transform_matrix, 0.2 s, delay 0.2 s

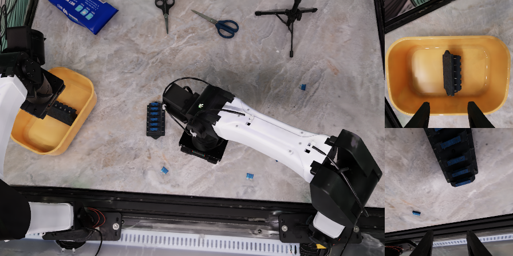R 174 -3 89, -15 9 -99, -36 -93 -3, 39. L 296 383 139, 15 30 -94, 89 -45 0, 45. Camera -2 -5 845, 31 3 -95, 1 -100 -3
right matrix: 0.922 -0.359 -0.145 0.174 -0.349 -0.933 0.091 -0.003 -0.168 -0.033 -0.985 0.089; gripper: 0.039
left matrix: 0.421 0.894 0.153 0.296 0.842 -0.448 0.299 0.383 0.336 0.003 -0.942 0.139; gripper: 0.045

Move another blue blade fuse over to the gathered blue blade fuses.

right matrix: 0.846 -0.500 -0.186 0.160 -0.489 -0.866 0.104 0.050 -0.213 0.003 -0.977 0.086; gripper: 0.040
left matrix: 0.420 0.895 0.153 0.297 0.843 -0.447 0.300 0.383 0.337 0.003 -0.942 0.139; gripper: 0.046
